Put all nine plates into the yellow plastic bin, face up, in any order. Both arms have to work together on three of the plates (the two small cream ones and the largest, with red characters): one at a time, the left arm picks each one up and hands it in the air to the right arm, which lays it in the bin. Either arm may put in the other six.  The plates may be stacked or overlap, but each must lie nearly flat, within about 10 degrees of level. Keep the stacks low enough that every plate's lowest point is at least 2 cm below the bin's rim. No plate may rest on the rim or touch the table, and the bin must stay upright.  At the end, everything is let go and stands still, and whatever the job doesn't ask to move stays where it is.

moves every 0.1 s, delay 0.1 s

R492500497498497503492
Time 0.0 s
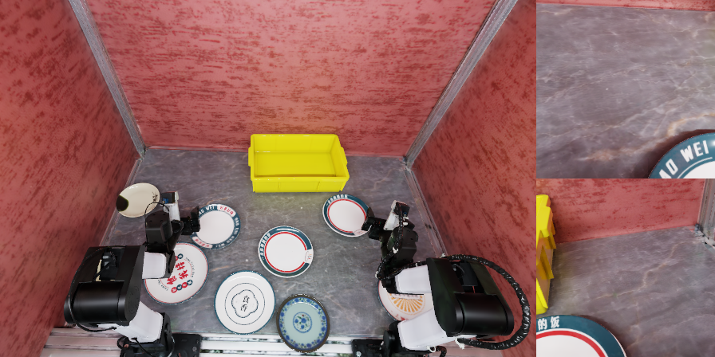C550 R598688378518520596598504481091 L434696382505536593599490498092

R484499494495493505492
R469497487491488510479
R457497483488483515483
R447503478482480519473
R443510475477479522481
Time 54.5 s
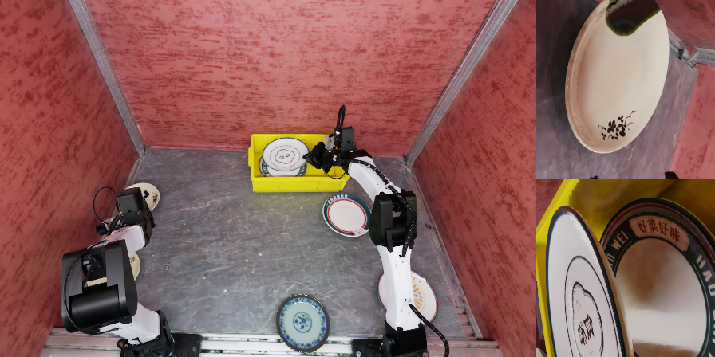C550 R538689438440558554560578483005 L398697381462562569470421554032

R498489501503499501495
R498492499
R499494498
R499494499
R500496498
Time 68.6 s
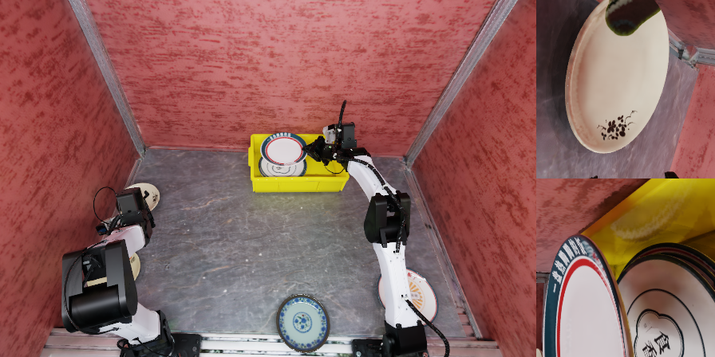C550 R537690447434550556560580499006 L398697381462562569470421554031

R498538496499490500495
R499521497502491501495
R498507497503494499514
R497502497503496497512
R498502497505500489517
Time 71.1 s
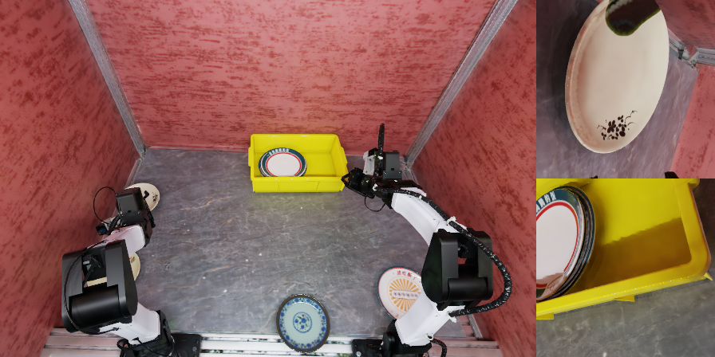C550 R572679400470568567587549489027 L398697381462562569470421554031

R550512413493510502500
R548517409491509502500
R546521406490508503500
R543525403489508504500
R539527402488507505500
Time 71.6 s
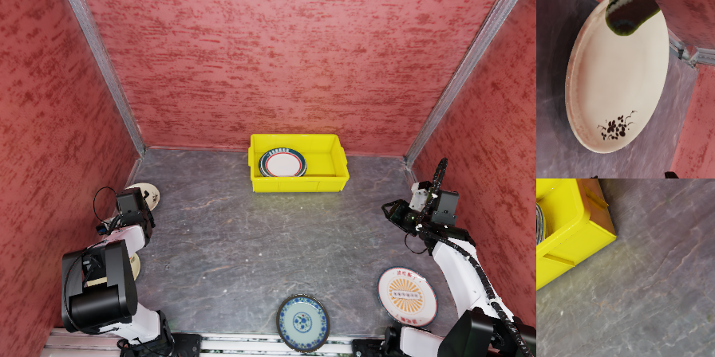C550 R597675368483565574582551474027 L398697381462562569470421554031

R532529403487507507500
R526530405487506509500
R516532410488504511500
R508531417491503513500
R502527424495501514500
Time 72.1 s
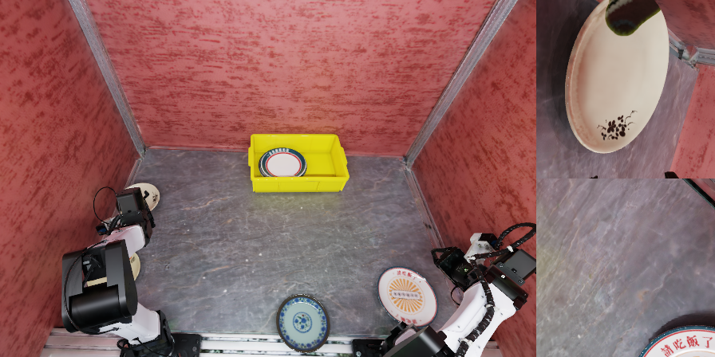C550 R622678333503570572571549450027 L398697381462562569470421554031

R501521429500501514500
R500518439504500513500
R497518448508500513500
R489520470510498512500
R486520486512498511500
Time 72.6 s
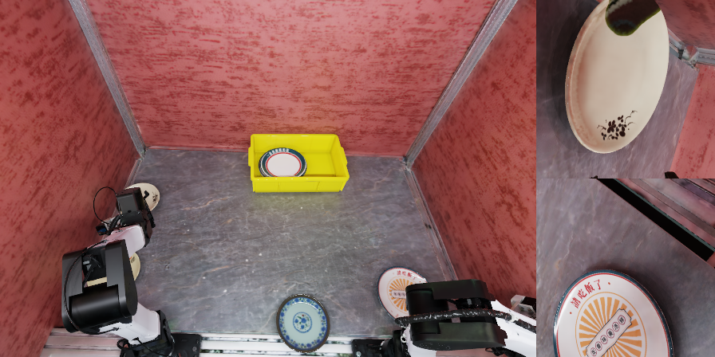C550 R634688303507573568555554436027 L398697381462562569470421554031

R480525503510496509500
R476531512509496509500
R477524513507498508500
R482512511506499507500
R485503509506499507500
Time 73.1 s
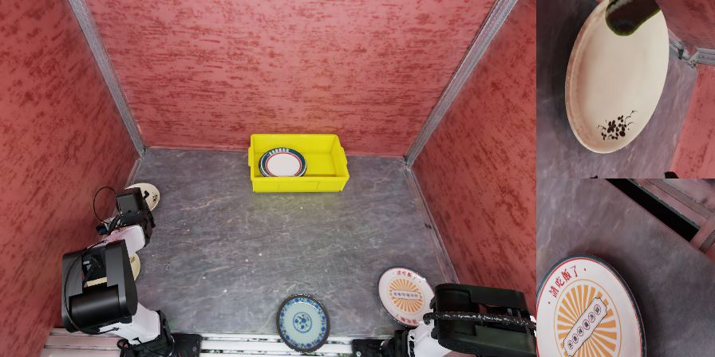C550 R634697300504570571554558440027 L398697381462562569470421554031

R483501510507499508500
R480500510507499510500
R480500510507499510500
R480500510506499510500
R484499508505500508500
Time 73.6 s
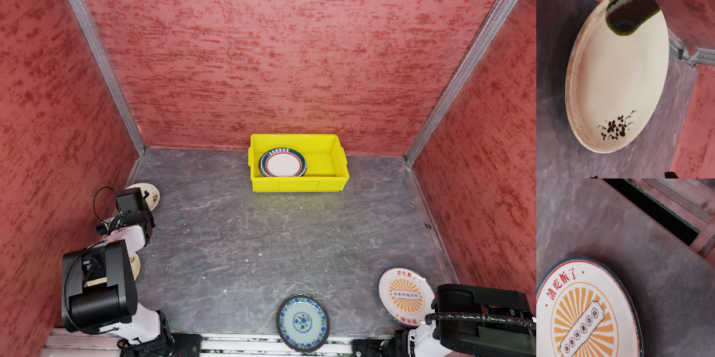C550 R633698300504569573555560441027 L398697381462562569470421554031

R488498505503500506500
R493498503502500504500
R496499501
hold
hold
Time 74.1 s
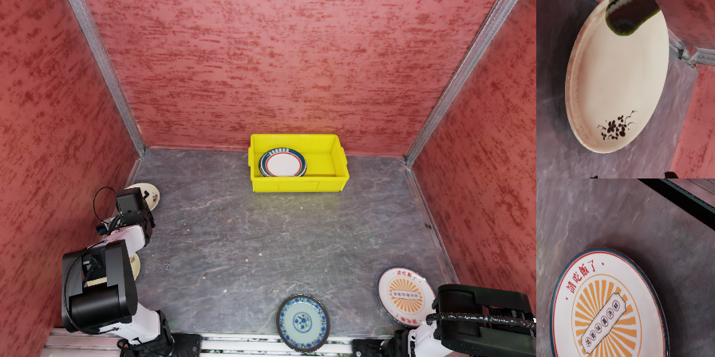C550 R630698302499566575551565444027 L398697381462562569470421554031

hold
hold
R500512500499499500500
R499524501499498500500
R498538502499497499500
R501544502498496497500
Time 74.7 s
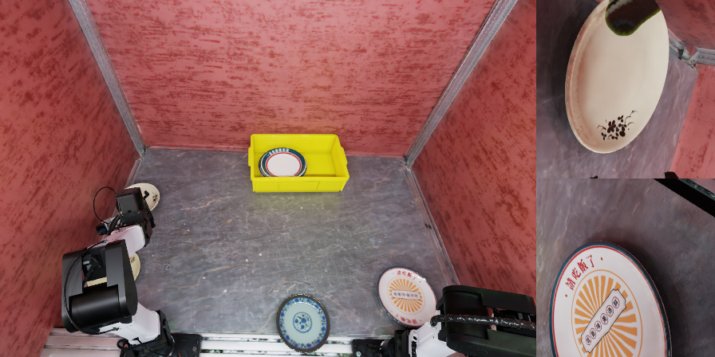C550 R628702303496565576548568445027 L398697381462562569470421554031

R504541501497497494500
R507535500497498492500
R508527501497499491500
R507522502497499493500
R504516505498500494500
